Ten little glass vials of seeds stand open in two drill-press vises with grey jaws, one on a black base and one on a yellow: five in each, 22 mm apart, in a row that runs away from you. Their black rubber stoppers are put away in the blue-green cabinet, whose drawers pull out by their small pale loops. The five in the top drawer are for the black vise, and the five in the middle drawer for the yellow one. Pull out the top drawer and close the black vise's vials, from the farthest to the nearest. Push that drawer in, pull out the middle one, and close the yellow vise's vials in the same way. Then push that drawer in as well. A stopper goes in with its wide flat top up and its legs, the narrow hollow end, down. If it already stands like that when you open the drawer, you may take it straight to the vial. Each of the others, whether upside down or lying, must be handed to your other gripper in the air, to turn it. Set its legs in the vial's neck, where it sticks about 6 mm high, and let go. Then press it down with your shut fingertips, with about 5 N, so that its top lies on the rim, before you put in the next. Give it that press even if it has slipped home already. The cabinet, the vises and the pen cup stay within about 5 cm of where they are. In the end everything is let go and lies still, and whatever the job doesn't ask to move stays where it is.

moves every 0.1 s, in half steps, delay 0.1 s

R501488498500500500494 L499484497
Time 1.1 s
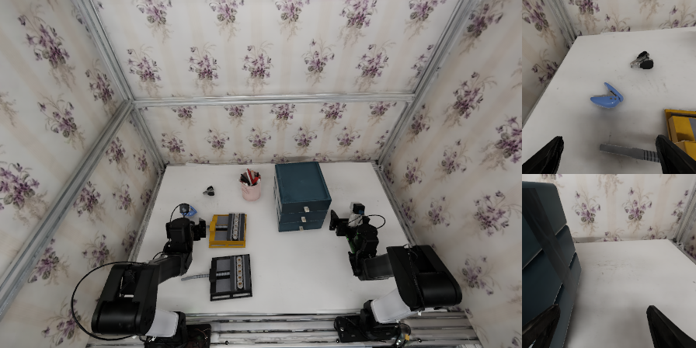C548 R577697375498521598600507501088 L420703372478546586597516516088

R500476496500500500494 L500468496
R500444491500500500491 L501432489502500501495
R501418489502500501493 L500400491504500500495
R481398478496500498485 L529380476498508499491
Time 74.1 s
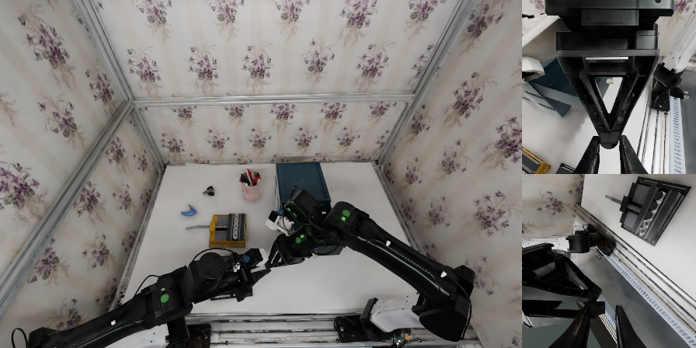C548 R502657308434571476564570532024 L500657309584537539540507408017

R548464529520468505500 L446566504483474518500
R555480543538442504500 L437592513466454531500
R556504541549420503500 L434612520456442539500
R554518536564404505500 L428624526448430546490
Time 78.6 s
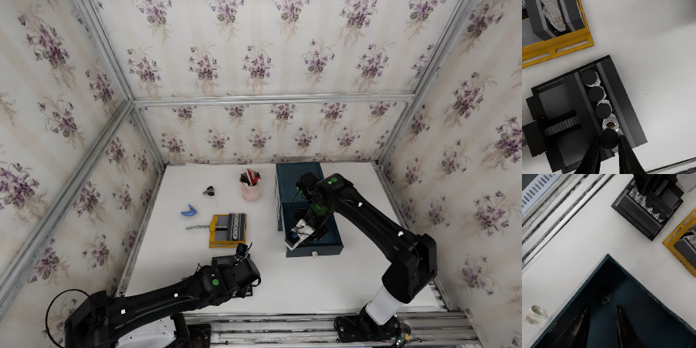C548 R527678335467592480433492574024 L474706318511587548595505469015

R495522497491498496500 L501512498497500505500
R494526499491498496500 L498514499497500507500
R495522497491498496500 L498516499497498507500
R495516497495498497500 L498514499497498505500
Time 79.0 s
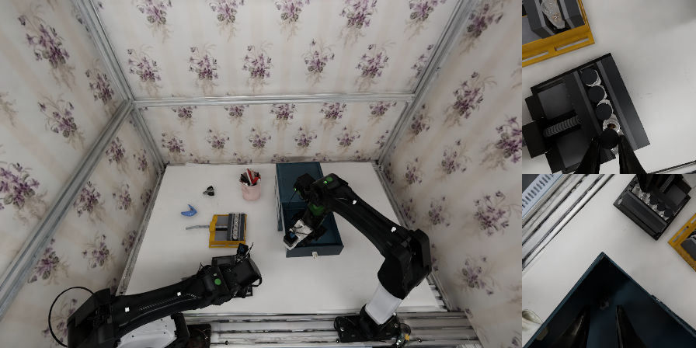C548 R526682335469592476433497574024 L475707319510587548595506469016

R495512496 L495518497496498509500
R497508497496498498500 L491520496495498511500
R497506497 L490520498495498511500
R497504497 L490520498495498511500
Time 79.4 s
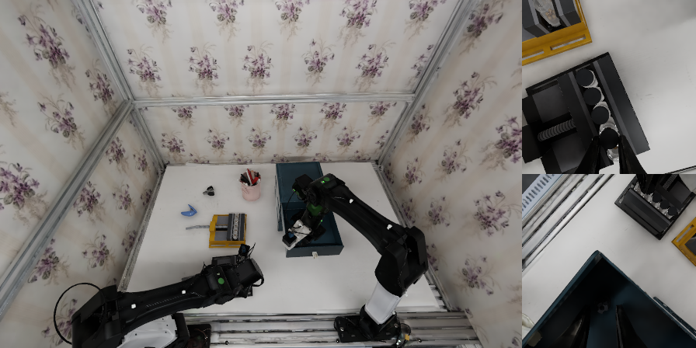C548 R526683335470592474433499574024 L475709319508588546595508469016

R498502495 L490516498496498509500
R498500495 L490514498496498509500
R498500495 L490514498497498507500
R500500496 L491514496497498507500
L491514496497500507500
L491514496497498507500
L490514498497498507500
L489514495497498507500
R499500497500500500484 L496506498498500504515
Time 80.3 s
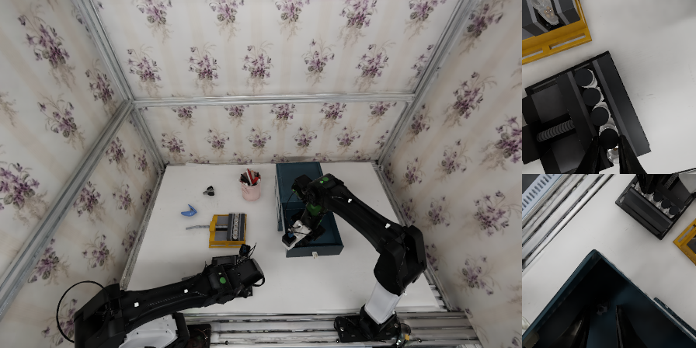C548 R526684335470592474432499574024 L475709319507588546595508469016

R499500497500500500484 L502500501500500500515
R499500497500500500483 L503498499499500497509
R499500497500500500489 L503494499
R499484497500500500490 L508476502505500489500
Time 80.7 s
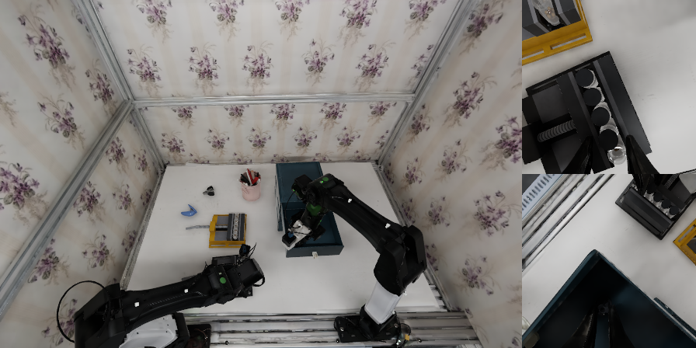C548 R526684335471592474432499574010 L475710319507588546595509469030

R501468498500500500490 L511456505509500480500
R500434500506502505490 L511454509510498478500
R500410500514502509490 L509462515509496480500
R490390489510514522490 L507484510504498491471
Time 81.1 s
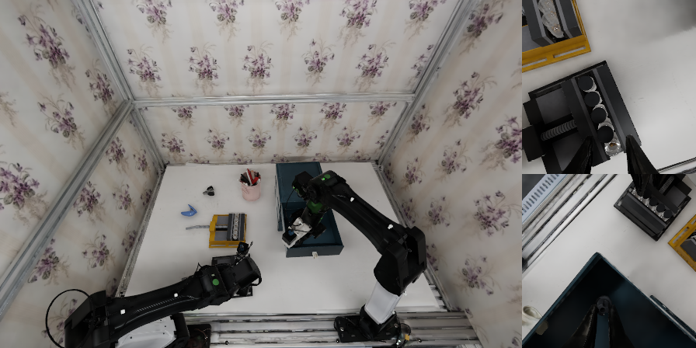C548 R525677336469592476432496573010 L477704320515585550595501469030

R482372476505526537490 L505496509502498496471
R473388463478542543490 L503508503499498502489
R466412460452552546490 L501518503496498505500
R459442464426558541490 L497526501493498510500
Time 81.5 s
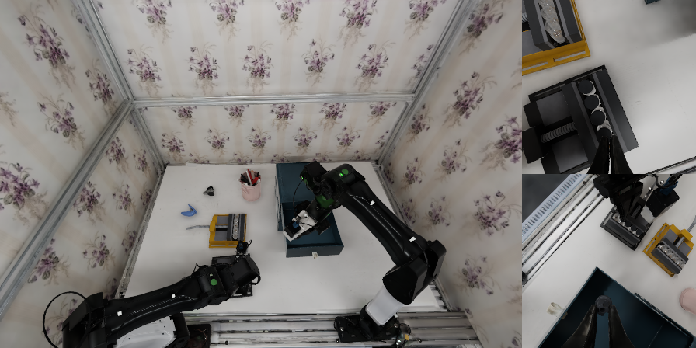C548 R522661332450584480445487582010 L477704320515585550595501470000

R455462468408558537490 L496530500492498512500
R454468466392560529490 L496528500493498510500
R455470468376562524490 L496526500493500510500
R455470473358568512490 L480538482486500516500
